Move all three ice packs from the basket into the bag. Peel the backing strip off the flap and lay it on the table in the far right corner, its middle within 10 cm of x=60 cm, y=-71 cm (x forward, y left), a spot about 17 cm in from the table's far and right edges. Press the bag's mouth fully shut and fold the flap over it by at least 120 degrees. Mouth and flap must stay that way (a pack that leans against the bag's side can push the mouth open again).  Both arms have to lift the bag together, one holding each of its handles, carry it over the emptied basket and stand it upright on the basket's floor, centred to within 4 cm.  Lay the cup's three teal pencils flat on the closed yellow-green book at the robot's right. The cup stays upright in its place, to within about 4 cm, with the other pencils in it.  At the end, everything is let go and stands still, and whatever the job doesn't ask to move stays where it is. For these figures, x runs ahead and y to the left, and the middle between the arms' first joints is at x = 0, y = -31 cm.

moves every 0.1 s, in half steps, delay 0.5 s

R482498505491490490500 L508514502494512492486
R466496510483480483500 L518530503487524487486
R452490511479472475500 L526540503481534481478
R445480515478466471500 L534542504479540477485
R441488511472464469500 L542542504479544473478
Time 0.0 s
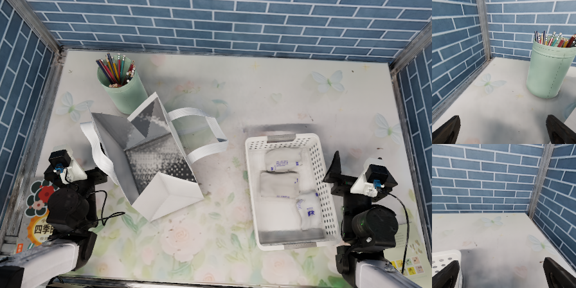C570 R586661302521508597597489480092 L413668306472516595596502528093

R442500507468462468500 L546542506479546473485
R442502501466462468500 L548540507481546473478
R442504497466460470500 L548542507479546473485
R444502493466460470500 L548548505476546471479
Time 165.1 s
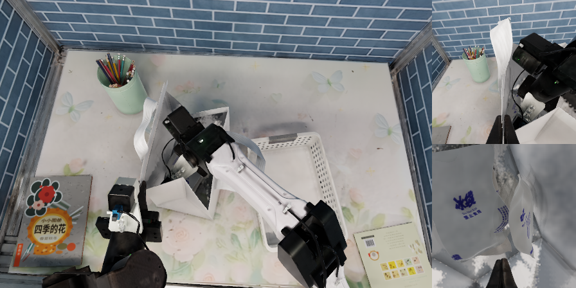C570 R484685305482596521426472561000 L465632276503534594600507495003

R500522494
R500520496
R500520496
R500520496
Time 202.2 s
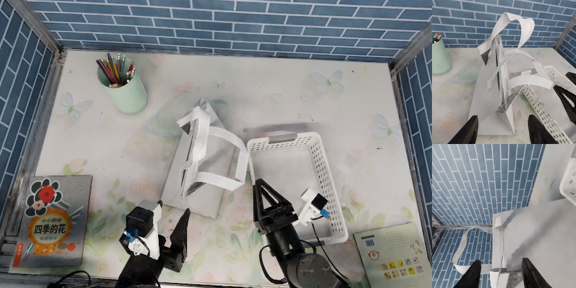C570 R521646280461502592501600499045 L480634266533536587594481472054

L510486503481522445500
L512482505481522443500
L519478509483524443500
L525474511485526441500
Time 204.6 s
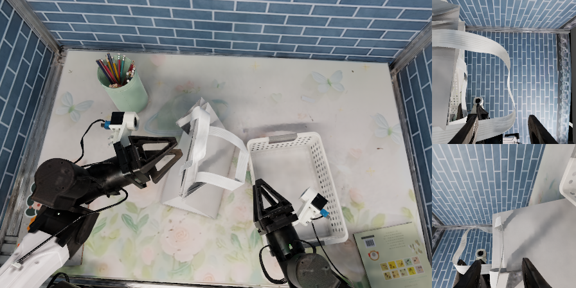C570 R521646280461502592501600499045 L482623292591496541495400503054

L505488490498520494500
L501486486500514496500
L499488488502510498500
L497494490500508498500
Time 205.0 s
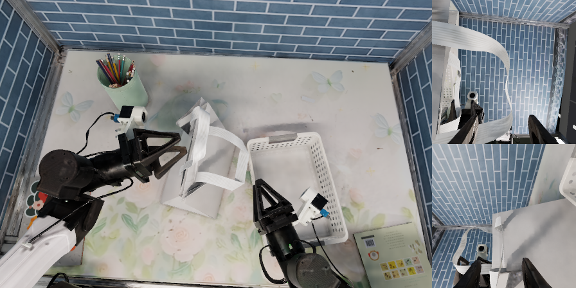C570 R521646280461502592501600499045 L484622294594492532490401507054

L498498492500508500500
L498498494500506500500
hold
hold
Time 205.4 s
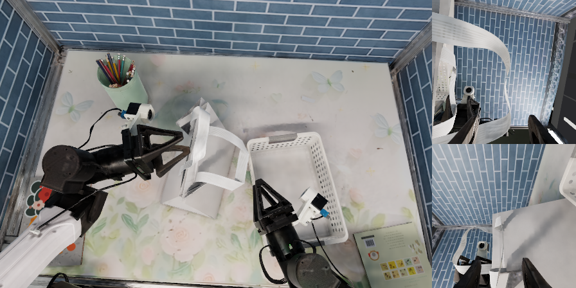C570 R521646280461502592501600499045 L485621294596490526487401510054

hold
hold
hold
R491500524502496500500 L521500509500492500500
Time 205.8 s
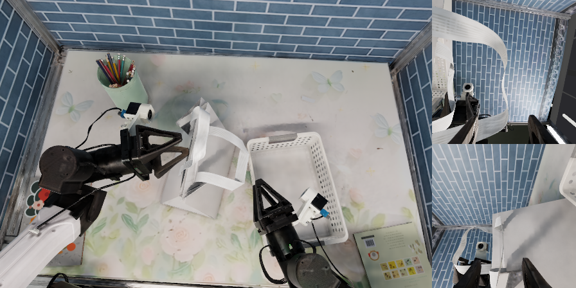C570 R521646280461502592501600499045 L484621293597489523487401510054

R484502545502492500500 L537500516500488500500
R482498547502490500500 L541500518500486500500
R482486539504486504500 L537506518498486502500
R478476529508484506500 L527508523498486502500
R480480529506486506500 L523510521498486502500
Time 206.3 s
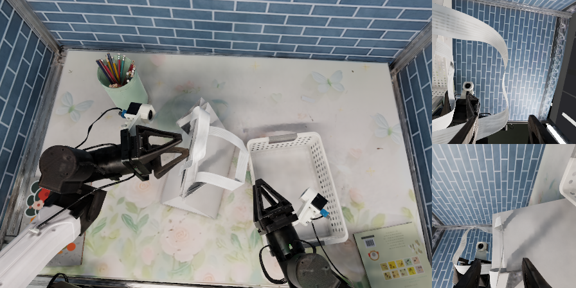C570 R521646280461502592501600498045 L484621292597489522487401510054

R481488523506488504500 L521510517498490502500
R485486519506490504500 L519510513498490502500
R491486513506492504500 L515508509498492502500
R491484513506494504500 L514506507498494502500
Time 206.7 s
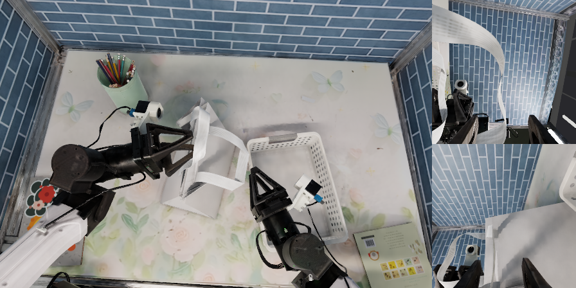C570 R519648288459505591503600496045 L490619294596488525486401509054

R493484512506496504500 L514508507
R491486515504498502500 L516506507
R493488516 L516508505
R497490512 L514508503
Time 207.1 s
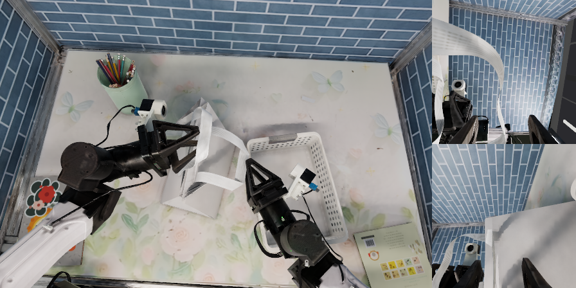C570 R517649292454505589503600496045 L492620296595488529485402509054

R500494508 L510510501
R502496502504500502460 L508510502500498504460
R502496502504500502460 L508510500500498504460
R502496502504500502476 L508510500500498504465
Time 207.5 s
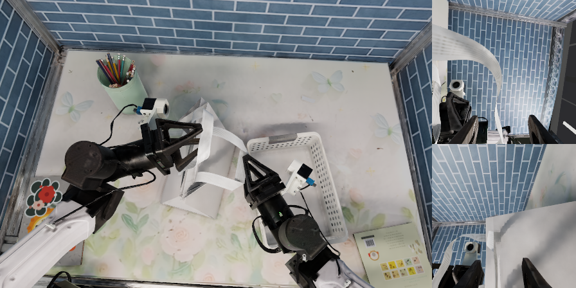C570 R515648294453503588502600497045 L494619297595488530484402509054

R504494502 L506508500500498504485
R504492502 L502506502
R504494502
R504494500
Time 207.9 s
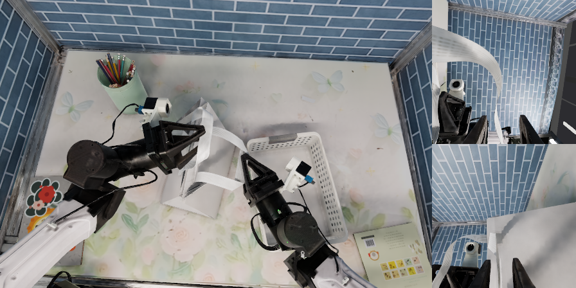C570 R514647295453503588502600497014 L494619297594488531485402509025

R504494500 L500504500494502500500
R504494500
R504494500
R502494498
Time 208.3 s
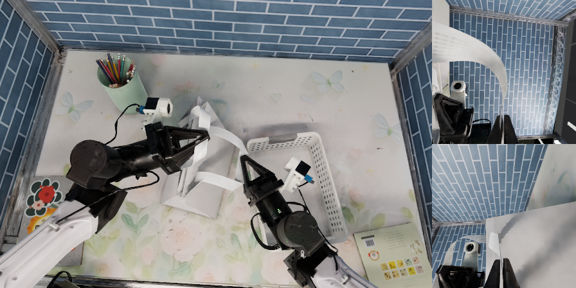C570 R514647295452503588501600497004 L495620297594489531486401506003

R500494498
R500494498
R500494498
R500494500
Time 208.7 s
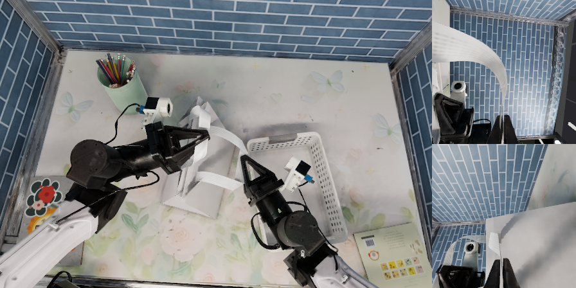C570 R514648295452503588501600497003 L495620297594489531486401506002

R498494500
R498494500
R498494500
R500494500
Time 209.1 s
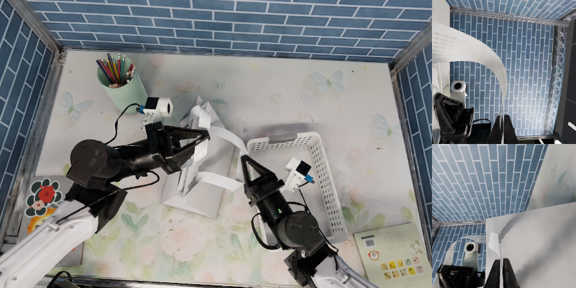C570 R514648295452503588501600497003 L495620297594489531486401507002

R500494500
R500494500
R498494500
R500494500
R500494500
R500494500
R500494500
R500494500
R500494500
R500494500
R500496500
R500494500
R500496500
R500496500
R500496500
R500496500
R498486500499500488497
R496478498497500478497
R492456500494500466497 L496488500
R488442501492500460497 L492474500498498500499
R484432499490500460497 L490460499
R484432495490500458497 L488452495
R486424493488500459497 L488440495
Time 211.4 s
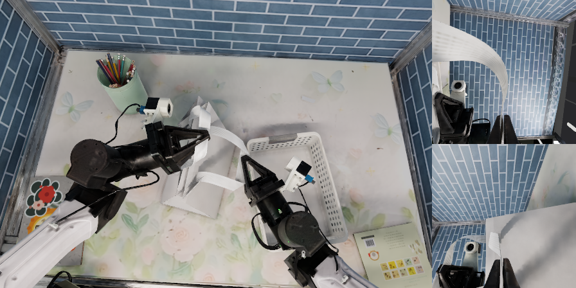C570 R515647295452503588502600497004 L495620297594489531486401507003

R490416493486500457497 L490430495
R494406492486500457497 L494422494
R495402488486500457497 L496422494
R493404488486502459497 L496428494494500502498
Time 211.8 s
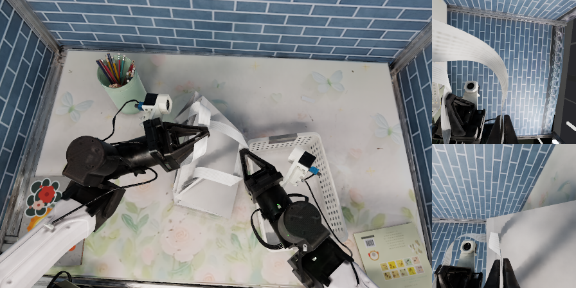C570 R513637296454513588519598496004 L495616298594488531486401506003

R487414491482502459497 L496436496494500504498
R493424490482500457497 L506442494492500506498
R499428490480500457497 L513440489492498506498
R531448486484496467497 L537446484492496504498
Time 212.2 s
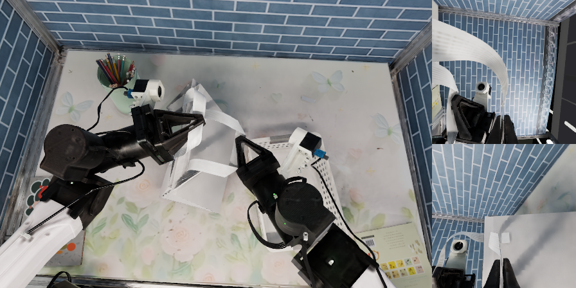C570 R510621297458524587538592493004 L493602298594487532484401505003

R559466485487494477497 L561460481494492504498
R583496482487490487497 L583488482492490506498
R591504481489486491497 L593504485494486506498
R571500482494488496497 L569508486496490506498
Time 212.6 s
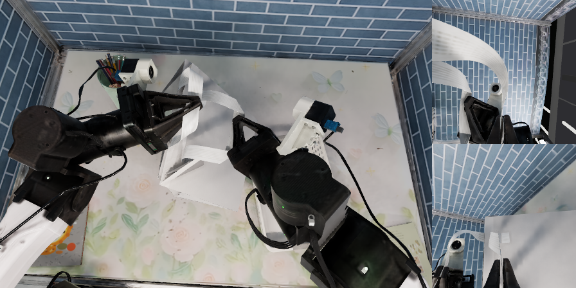C570 R507601297463534586555583491004 L493588298594486532484401505003

R569496480498488498497 L567506484500488504498
R569496484500486500497 L571498484504486504498
R553500487502486500497 L557488487506488500498
R555500487502484498497 L559478487508486498498
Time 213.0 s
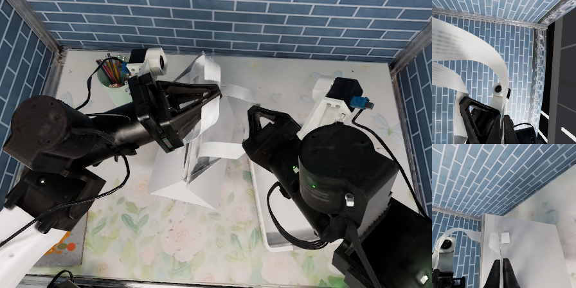C570 R514595297463542583564576490004 L501580297592487538483402507003

R559496489504482500497 L559472485508482496498
R546490490504484502497 L549468487510484495498
R551484485506484504497 L557472485512486495498
R555476485506484508497 L565472483512484495498
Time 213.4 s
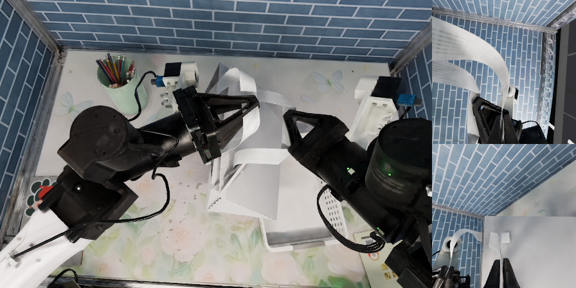C570 R527594295459545580565576491004 L514584295590492542487401510003

R545474486508486508497 L555470485514486495498
R545472484508484508497 L559466483514484493498
R551470485508482508497 L559456483516482491498
R541468488508484508497 L545442488515484489498
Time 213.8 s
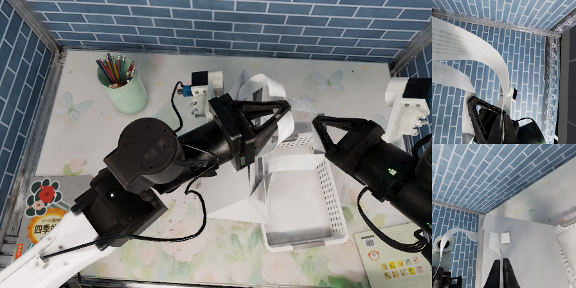C570 R538597294456548576568573493004 L524585294587494548487402511003

R541466488508480506497 L548444489517482489498
R548468493508478508497 L553450489515478489498
R536470492507480510497 L544452492515480489498
R531478488505480510497 L548464489514482491498
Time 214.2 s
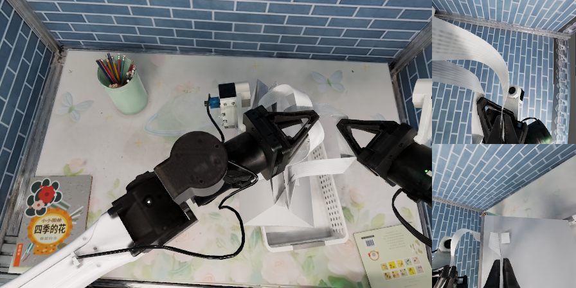C570 R548598293452548573567574496004 L536588292585498552490401512003

R527482489505482512497 L541472488514482493498
R527482489505482512497 L541462488513482489498
R517490487503484514497 L529466488513484489498
R505494488503484516497 L517466489513486487498
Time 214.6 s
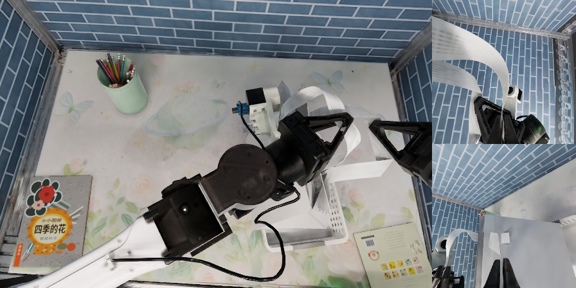C570 R560597293449548571569573500004 L546586291582496557488401510003

R499494488503488518497 L509464489515490485498
R489486491503488522497 L504454492515490483498
R483488491501490524497 L502452494515492483498
R481490491499490526497 L502454494515492481498
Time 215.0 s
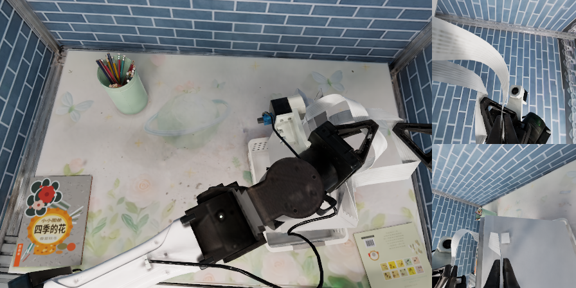C570 R569598292447549569570571504004 L555590290580498560491401510003

R481492491499490528497 L502456496515492481498
R481492491500490530497 L502454494517492479498
R479494491500490530497 L504456494517492479498
R477490491500490530497 L502456494517494479498
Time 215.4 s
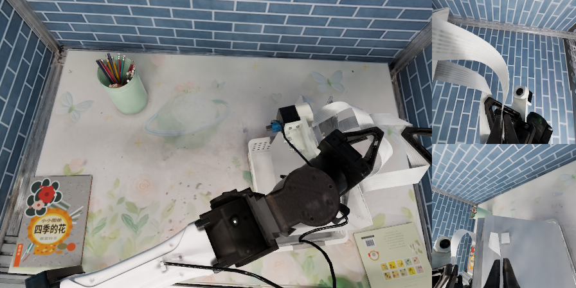C570 R573600292448551569573568506004 L558593289579501562493401510003

R475484489500492530497 L500452494515494481498
R471478490500492530497 L498450494515494481498
R469476490500492530497 L496446494515494481498
R469474490500492530497 L494442494517494479498
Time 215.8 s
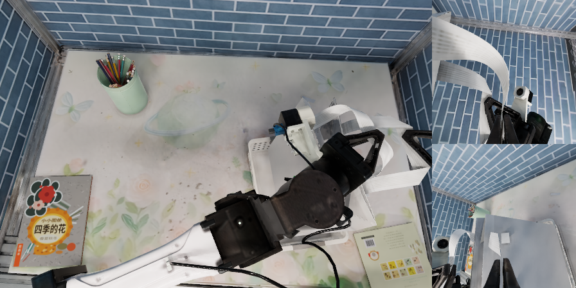C570 R574603291448551568574567506004 L560595289578501562493401510003

R469474490500492530497 L494442492517494479498
R469474490500492530497 L494442494517494479498
R473478489499492526497 L494446494515496481498
R477480491499494522497 L494454496513498485498
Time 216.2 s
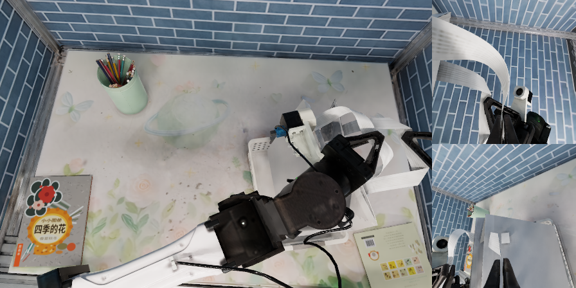C570 R575604292448551568574567507004 L561596289578501563493401510003

R481484491501494516497 L494462498511498487498
R484490493501496512497 L494468498510498491498
R488494493498496508497 L494476498508500494498
R492496492498498506497 L496484500506500498498
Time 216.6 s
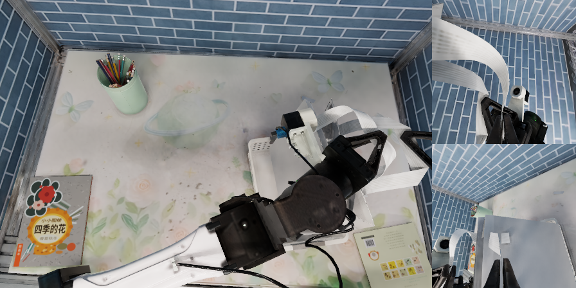C570 R574603291445549567571570507004 L561595288577498564490401509003

R493498490 L496488500
R494498492 L496492500
R494500492 L496494500
R494500492 L496496500
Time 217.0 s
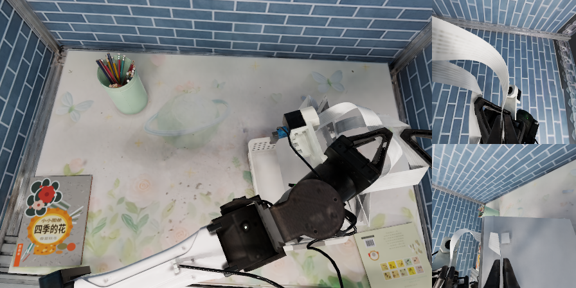C570 R573601291441544567566575509004 L560591288576492564485401505003

R496500492 L496496500
R496502494 L496496502
R496502494 L496496502
R498504494 L496496500
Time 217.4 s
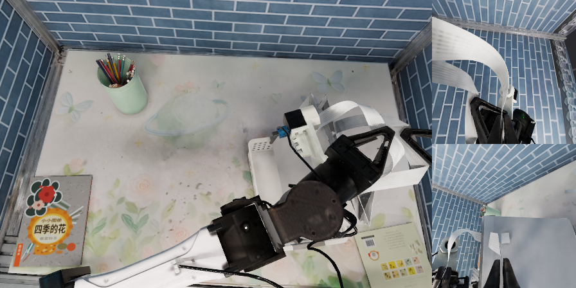C570 R573601292440543567565575509004 L560590288576490565484401504003

R498504496 L498496498
R498504496 L498496498
R498504496
R498504498
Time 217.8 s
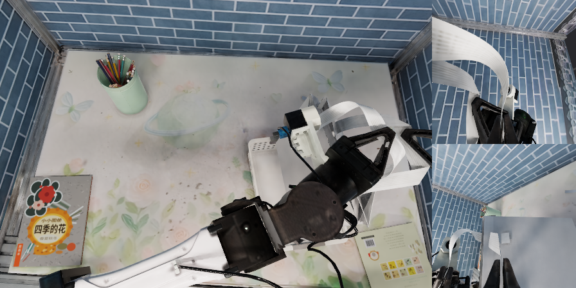C570 R572601291440543568565575509004 L560590288576490564484401503003

R498504498
hold
hold
hold
hold
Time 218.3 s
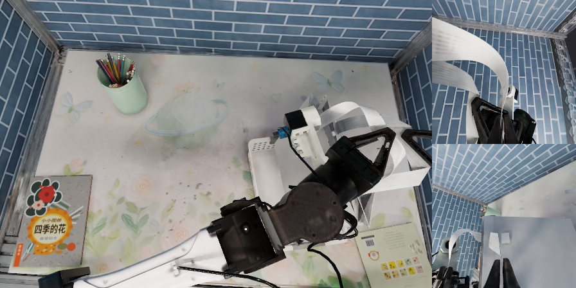C570 R572601291440543568565576509004 L560590287576490564485401503003

L500496500
L500496500
L500496500
L500496500
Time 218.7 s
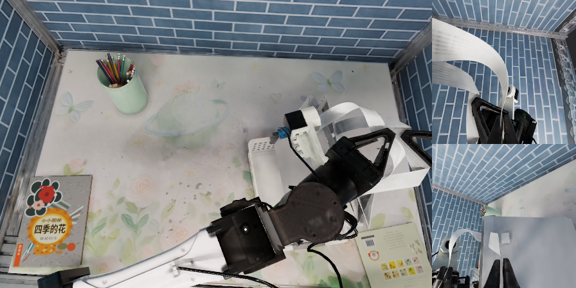C570 R572601291440544567565576508004 L560590287576491564485401503003

L500496500
R496506500 L496498504
R492510500 L492502508
R492514502 L490504509
R492514504 L488508509
R494514506 L487508511
R496514508504500494497 L487508513
R498512508506500494497 L491506513
R500512508506500494497 L491502513502500494499
R502510508506500494497 L491500511502500492499
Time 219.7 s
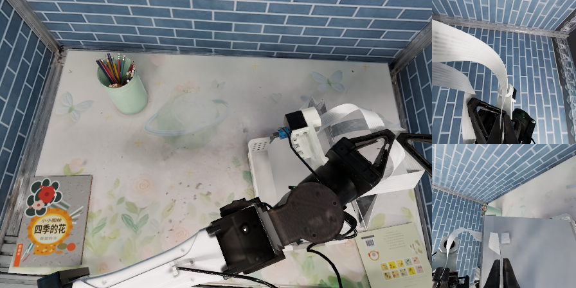C570 R571603290439544567563577507004 L560591287577491564486401504003

R502510508506500494497 L491498511501500490499
R502506508506500494497 L491494511501498490499
R502502508504500494497 L491492511502498492499
R502498506506500494497 L491488511501498490499
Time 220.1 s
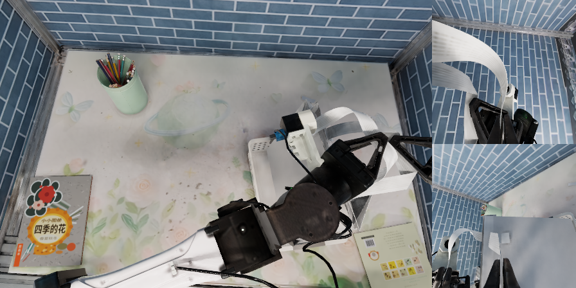C570 R570605290439543566562578507004 L560594287577494564488401504003

R502498506506500494497 L491488511502498492499
R502498506504500494497 L491488511502498492499
R502498506504500494497 L491490511502498492499
R502498506504500494497 L491490511502498492499
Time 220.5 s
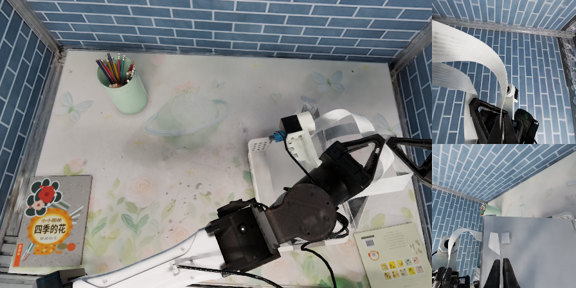C570 R570607290439543566562578507004 L560595287577494563488401504003

R502498506504500494497 L490490509500498494499
R502500504504500494497 L492490508
L492490506
L494492506
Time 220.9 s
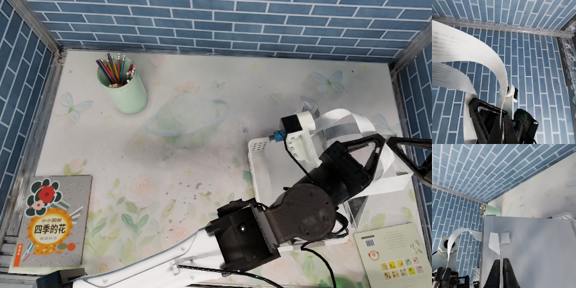C570 R570607290439543567562578507004 L560595287577493563488401504003

L494492504
L494494504
L494494504
L494494504
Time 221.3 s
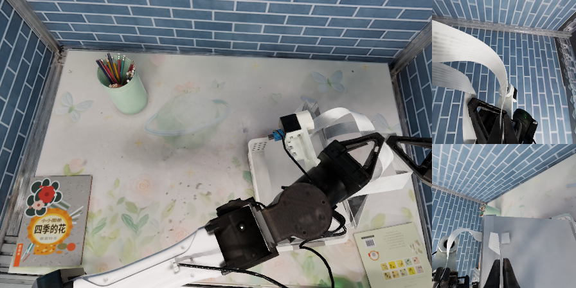C570 R570607291440543567563577507004 L559595288577491563487401503003

R502510502 L494506506
R500520506 L494516506
R496528506 L492524506
R492532504 L490528507
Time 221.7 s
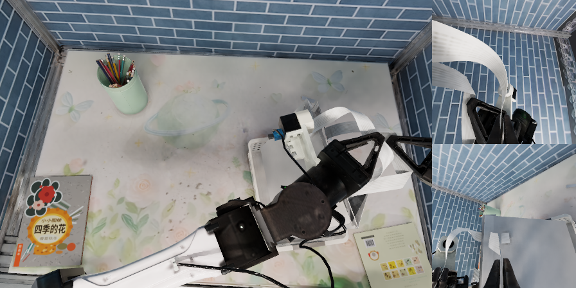C570 R570607291440543567564577507004 L559595288577491563486401503003

R486524501 L484520503
R482518499 L478512499502500494499
R482518497 L478508499502500492499
R484518499 L480506501502500492499
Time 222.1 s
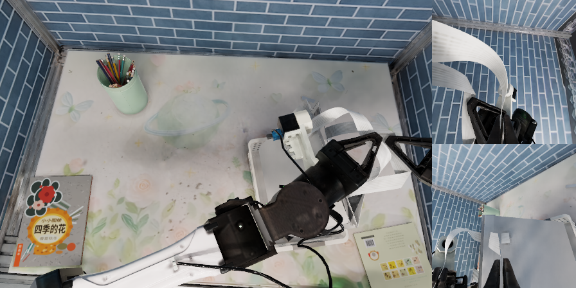C570 R570609291440544567564576507004 L559596288577492563487401503003

R490516501 L486504503502498492499
R496514502 L492504502502498494499
R500514502 L498504502
R502516502 L502508500
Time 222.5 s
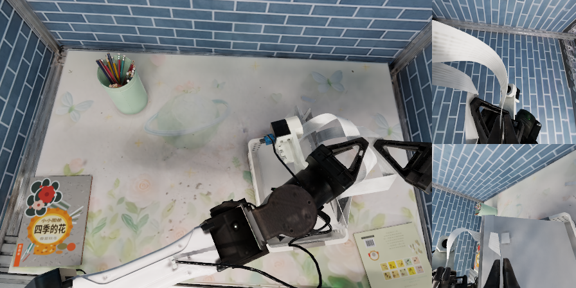C570 R568613291440545567565575508004 L557602288577493563488401504003

R504518502 L504510500
R506520502 L506512500
R506518502 L506508500
R506512502 L506502500502500494499
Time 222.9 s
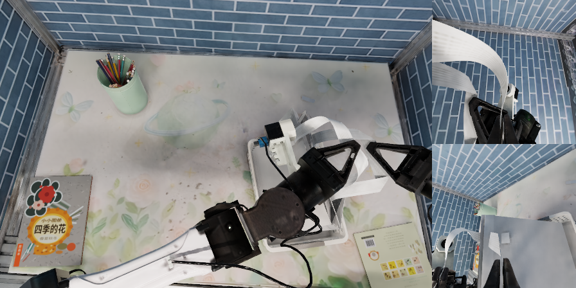C570 R567616291441544567565575508004 L555604288577492563487401504003

R504508502 L506498500502500494499
R504508502 L506498500502500494499
R504508502 L506498500502500494499
R504508502 L506498500502500494499
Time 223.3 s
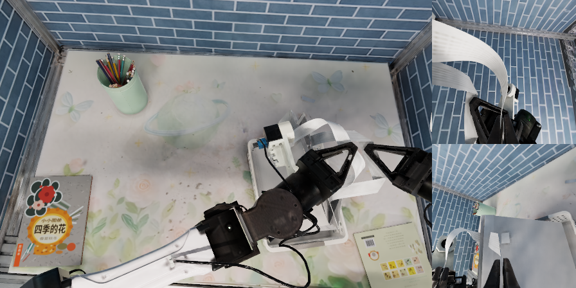C570 R567618291441544567565575508004 L555606288577493563487401504003

R504508502 L506498500
R502506502 L506498500
R502504502 L504498500
hold
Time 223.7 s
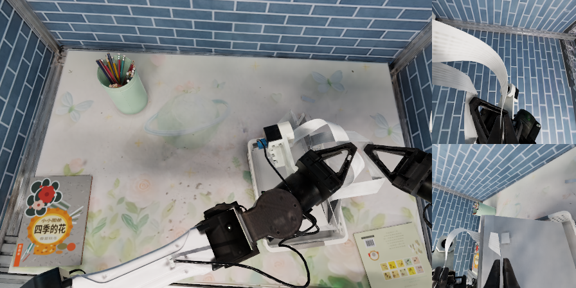C570 R567618291441544567565575508004 L555606288577493563487401504003

hold
hold
hold
hold
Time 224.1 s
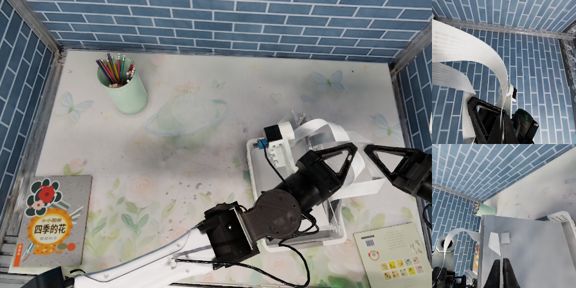C570 R567619291440543568564576508003 L555606288577491563486401503003

hold
R506512500 L506508500
R510520501498502500497 L512516501
R514526501 L514524505498502500499
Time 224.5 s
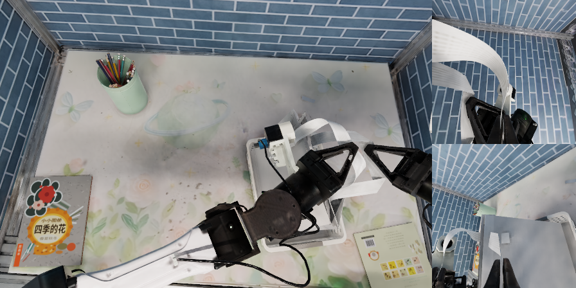C570 R567619291440543568565576508003 L555606288577490563485401503003

R516528501 L512526507
R516526501500504500497 L512524507
R514528503 L512526507
R510530503 L510528507500502502499
R508526502502504498497 L508526508
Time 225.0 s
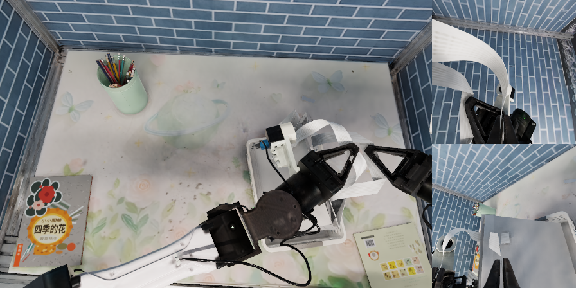C570 R568620291440543568564576508003 L556607288578490562485401503003

R502526500 L508528504
R498528500502502498497 L508528500
R496524500 L506524500
R494522500 L504520502
